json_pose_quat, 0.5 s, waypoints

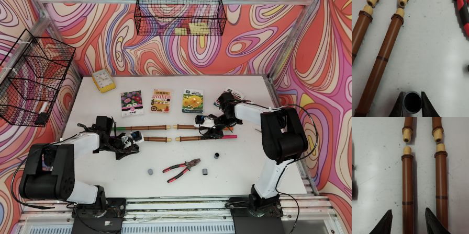R 312 -118 55, -3 64 -77, 100 6 1, 44. L 240 186 40, 19 -64 -74, -97 -23 -4, 21. Camera -144 14 854, 57 -1 -82, -1 -100 1
{"right": {"position": [0.312, -0.118, 0.055], "rotation": [0.245, -0.641, -0.687, -0.238], "gripper": 0.044}, "left": {"position": [0.240, 0.186, 0.040], "rotation": [0.207, 0.728, -0.584, 0.294], "gripper": 0.021}}

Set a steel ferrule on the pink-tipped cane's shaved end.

{"right": {"position": [0.312, -0.118, 0.056]}, "left": {"position": [0.237, 0.190, 0.042], "rotation": [0.088, 0.786, -0.599, 0.126], "gripper": 0.000}}
